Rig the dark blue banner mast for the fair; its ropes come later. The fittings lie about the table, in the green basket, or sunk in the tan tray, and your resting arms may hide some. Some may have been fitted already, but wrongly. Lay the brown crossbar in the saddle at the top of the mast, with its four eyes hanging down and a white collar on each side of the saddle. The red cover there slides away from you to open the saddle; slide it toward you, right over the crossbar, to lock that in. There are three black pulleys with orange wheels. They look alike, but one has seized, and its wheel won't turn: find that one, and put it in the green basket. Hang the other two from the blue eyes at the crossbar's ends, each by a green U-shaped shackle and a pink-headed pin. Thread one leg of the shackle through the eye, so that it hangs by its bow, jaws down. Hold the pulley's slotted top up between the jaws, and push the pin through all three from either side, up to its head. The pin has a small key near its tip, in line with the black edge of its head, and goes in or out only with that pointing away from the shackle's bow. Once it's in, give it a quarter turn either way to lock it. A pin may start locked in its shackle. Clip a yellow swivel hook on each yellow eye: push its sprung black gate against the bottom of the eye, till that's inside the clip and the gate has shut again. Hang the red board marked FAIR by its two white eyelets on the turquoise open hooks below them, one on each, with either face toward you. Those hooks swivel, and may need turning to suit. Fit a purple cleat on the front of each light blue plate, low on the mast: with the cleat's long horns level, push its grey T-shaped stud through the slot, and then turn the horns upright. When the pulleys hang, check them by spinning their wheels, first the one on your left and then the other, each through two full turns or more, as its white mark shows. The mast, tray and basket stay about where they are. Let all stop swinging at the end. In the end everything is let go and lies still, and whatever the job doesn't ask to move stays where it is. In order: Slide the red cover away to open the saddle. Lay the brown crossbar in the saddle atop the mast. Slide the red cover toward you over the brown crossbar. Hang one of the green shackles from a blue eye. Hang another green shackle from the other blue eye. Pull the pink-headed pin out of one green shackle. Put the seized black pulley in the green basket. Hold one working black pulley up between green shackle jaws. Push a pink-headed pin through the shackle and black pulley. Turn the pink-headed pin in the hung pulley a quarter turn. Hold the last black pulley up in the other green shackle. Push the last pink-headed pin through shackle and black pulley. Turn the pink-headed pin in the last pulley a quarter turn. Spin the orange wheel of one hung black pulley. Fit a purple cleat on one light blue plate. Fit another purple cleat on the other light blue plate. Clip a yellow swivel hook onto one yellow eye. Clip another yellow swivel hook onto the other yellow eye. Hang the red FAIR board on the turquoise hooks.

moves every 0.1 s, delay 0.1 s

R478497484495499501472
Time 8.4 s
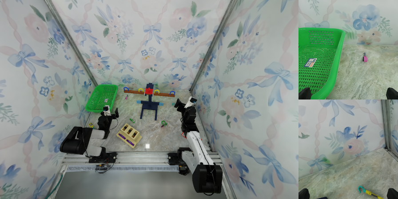C551 R567655372512514598593532484086 L412688377498512599600498502093

R456494467490499502472
R440488455488499500460
R445482452489503498465
R456486472488509493477
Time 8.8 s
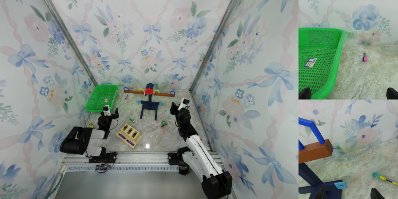C551 R544650361498520598594532495036 L412688377498512599600498502093

R460492491488512489494
R460489513490513486500
R456485524493511486500
R453476528496509487500
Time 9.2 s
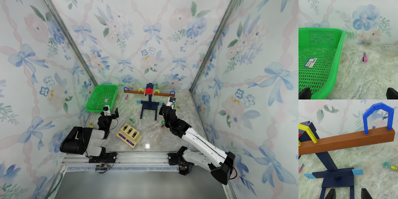C551 R521648364504534594598516490031 L412688377498512599600498502093

R450466528499506489500
R449465528500504489500
R448470527499503487500
R461480520499503488500
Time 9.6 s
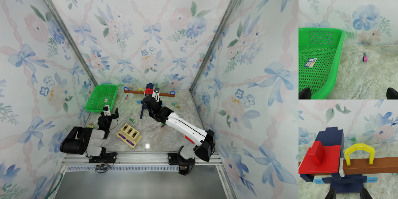C551 R500637375507535594599508490031 L412688377498512599600498502093

R474487513499502489500
R493494504499503491500
R502494500500503494500
R505495499501503496500
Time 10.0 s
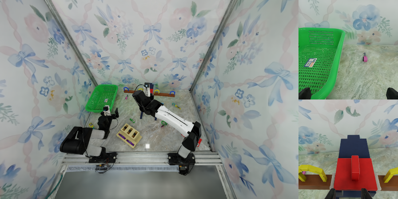C551 R495636377509536593600502490031 L412688377498512599600498502093

R504496499501503496500
R503495499502503497500
R503495499502503498500
R502495500
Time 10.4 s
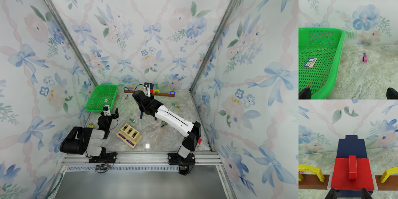C551 R496635377511535593599500489031 L412688377498512599600498502093

R501497500
hold
hold
hold
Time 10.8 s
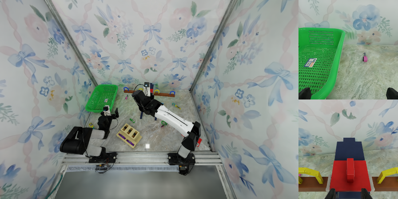C551 R496635377512534593599499487031 L412688377498512599600498502093

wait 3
R502501509
R504501519
R505502527
R504501532
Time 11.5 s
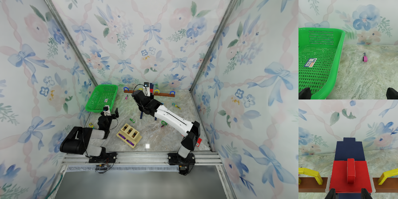C551 R497636380514535593599497487031 L412688377498512599600498502093

R502499527501498503500
R498497521501497503500
R496496513501496503500
R496495509501497504500
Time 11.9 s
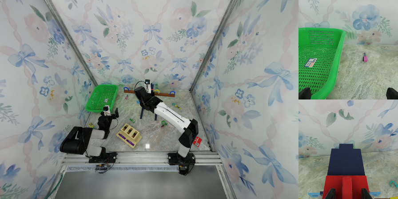C551 R498637386514535593599496487031 L412688377498512599600498502093

R498496506501497504500
R498497505501498503500
R499497505501498503500
R500498505501499503500
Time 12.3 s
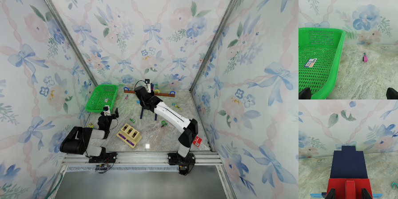C551 R498636386513535593599497488031 L412688377498512599600498502093

R500498504501499503476
R500499503501499502476
R499500501500499501489
R497500499
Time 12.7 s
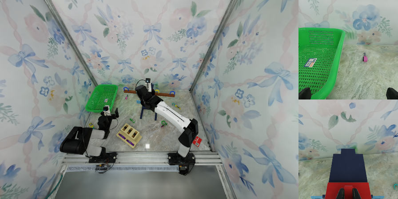C551 R498636388512534593599499487010 L412688377498512599600498502093

R498500499
R497500499
R499500508
R501500517
R502499525
R502499529
R501499525
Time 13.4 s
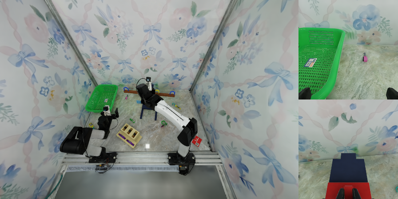C551 R499636393511534593599500488010 L412688377498512599600498502093

R500500520
R499500512
R499500507
R499500504
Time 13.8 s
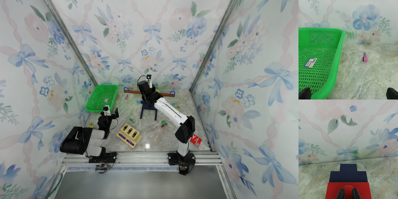C551 R499636398511534593599500488010 L412688377498512599600498502093

R499500503
R499500503
R499500503
R499500503
R499500502
hold
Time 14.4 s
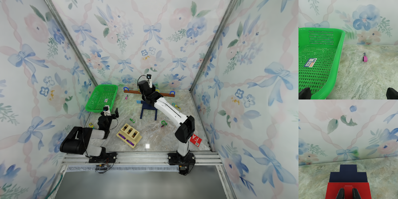C551 R500636398512535593599500488010 L412688377498512599600498502093

hold
hold
R499500501501500499521
R499500501501500500521
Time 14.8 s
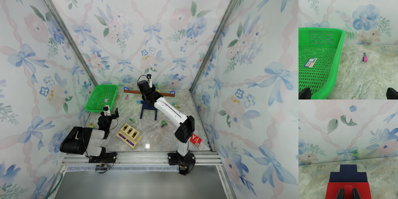C551 R499636398510535593599500489016 L412688377498512599600498502093

R500500501500501500513
R503500499
R504500498
R504501497
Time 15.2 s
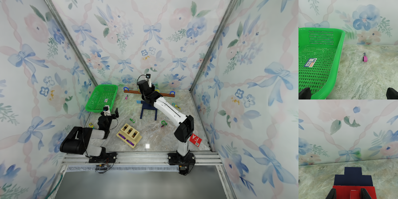C551 R498635399509534594599500490029 L412688377498512599600498502093

R502498482
R499493467
R500489462
R501485459
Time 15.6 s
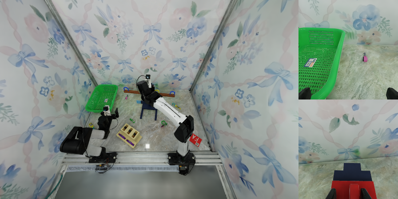C551 R497636393511536593599498489029 L412688377498512599600498502093

R505485470
R506490480
R507496489
R508499492
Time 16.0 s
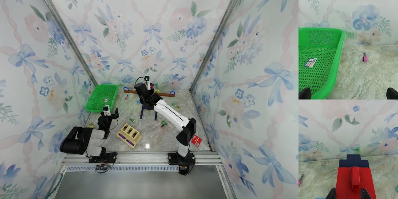C551 R496633389510535593599500489029 L412688377498512599600498502093

R507499492
R507498492
R506497493
R504495495
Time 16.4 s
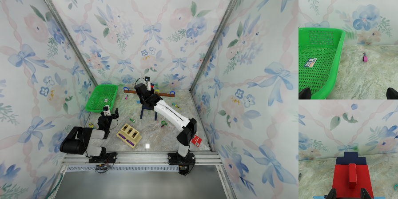C551 R497634388512535593599499488029 L412688377498512599600498502093

R502495497
R500498499
hold
R498502500
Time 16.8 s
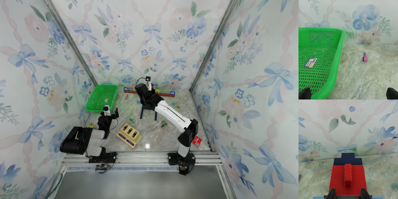C551 R498632387512534593599500487029 L412688377498512599600498502093

R499502501
R499502501
R499502501
R499502501
R499502501
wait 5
R497502482500499499500
R495502464500498498500
R496502458502495489500
R501494462506493482500
R508493477509492470500
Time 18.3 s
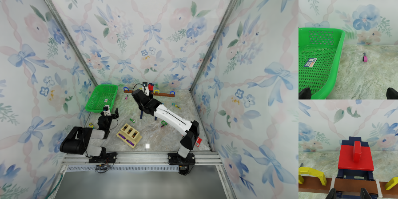C551 R495637375509534594599485496029 L412688377498512599600498502093

R506494488511490462500
R502495493511489456500
R498494493512489453500
R498490492512490452505
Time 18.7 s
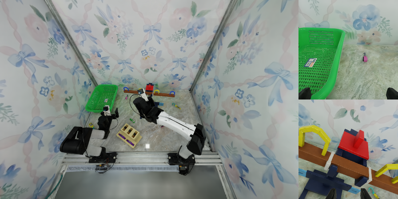C551 R496642372510526596585448505029 L412688377498512599600498502093

R499487492513492452505
R500485492512494452500
R501485492511496452500
R501486491510497452500
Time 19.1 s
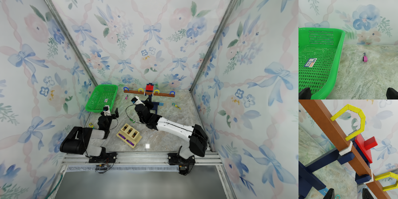C551 R495646369510513599541409507034 L412688377498512599600498502093

R501487491509499453500
R502486492508500463500
R501484494507501473500
R501485497505501485500
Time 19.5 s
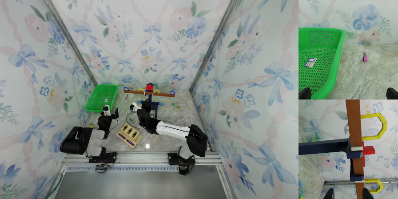C551 R495646366511504599506400503034 L412688377498512599600498502093

R500488499504501492500
R499492500502500497500
R498496500
R499497507
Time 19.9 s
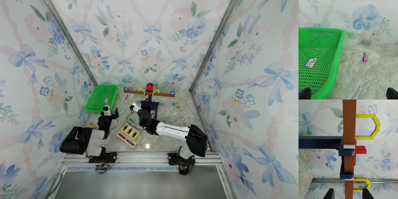C551 R495644366512501599500400501034 L412688377498512599600498502093

R501497515501500500500
R502497521
R500497525
R497495522
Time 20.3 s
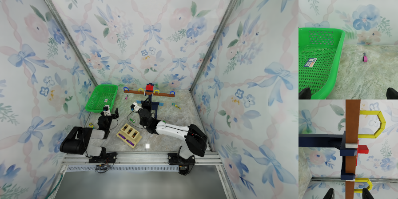C551 R497645371515501599497400502034 L412688377498512599600498502093

R494492517502497502500
R494491511502497502500
R494491509502497503500
R494491507502497503500
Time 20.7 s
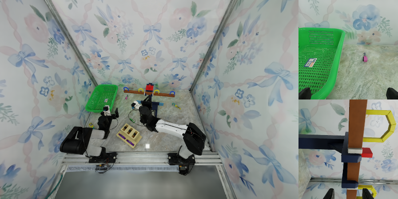C551 R497645373514501599497400502034 L412688377498512599600498502093

R495492507502498503500
R495492506502498503500
R496492506502498503500
R496493505502498502500
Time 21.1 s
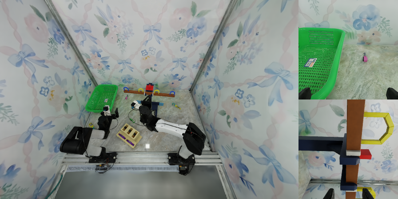C551 R496644374513500599499400501034 L412688377498512599600498502093

R498496503
R498498501
hold
hold
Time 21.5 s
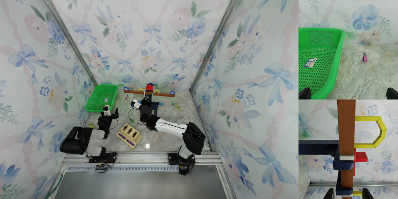C551 R496643374512500599500400500034 L412688377498512599600498502093

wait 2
R501501506
R502501512
R503501517
R503501518
R501501517
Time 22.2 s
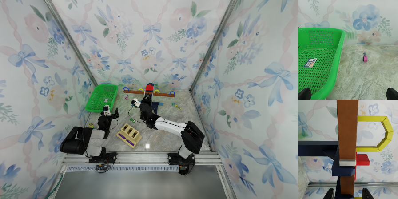C551 R497643379513499599499400500034 L412688377498512599600498502093

R501501517
R500502514
R500502511
R499502505
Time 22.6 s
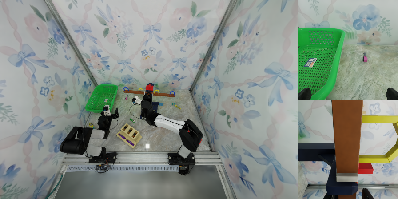C551 R498643384513499599499400499034 L412688377498512599600498502093

R499501502
hold
hold
R500501500499500501488
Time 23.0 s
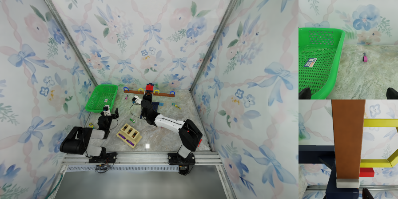C551 R497643384512499599499400499034 L412688377498512599600498502093

R500501500499500501488
R500502500499501500493
R500502500
R501502500
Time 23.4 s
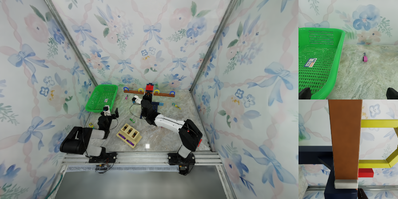C551 R497643384512499599500400499023 L412688377498512599600498502093

R500502500
R500502500
hold
hold
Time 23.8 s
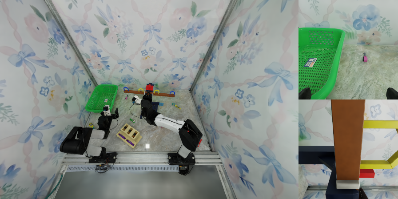C551 R497644384512500599499400500023 L412688377498512599600498502093

hold
R500496500
R500492500
R501488499
R501487499
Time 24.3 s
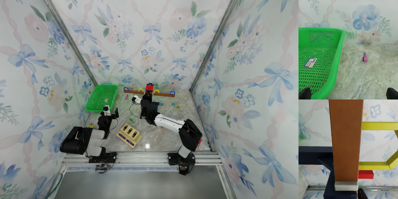C551 R497643385512501599498400501023 L412688377498512599600498502093

R501487499
R502487498502500503500
R502487498503500503500
R501487498503499504500
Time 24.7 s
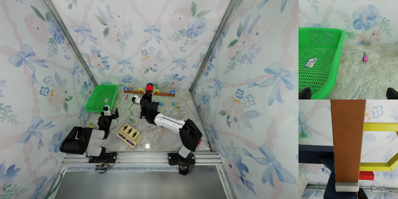C551 R497643385512502599497400503023 L412688377498512599600498502093

R501487498503499504500
R501487498503499503500
R502487498503500503500
R502487498503500503500
R502488498503500503500
R502489498502500503500
R502490498502500503500
